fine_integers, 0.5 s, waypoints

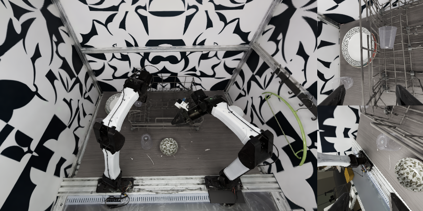R 253 -37 255, -17 82 -55, 27 -50 -82, 50. L 438 202 281, 54 33 -78, -4 -91 -41, 70. Camera -129 63 888, 63 -1 -78, -2 -100 0
25289,-3715,25470,-21203,-3984,247,5016,43767,20169,28052,-26316,2154,-7544,6985

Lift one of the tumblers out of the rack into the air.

25325,-5222,26532,-20006,-3206,1949,5022,46832,16771,23885,-26121,1612,-7270,7026
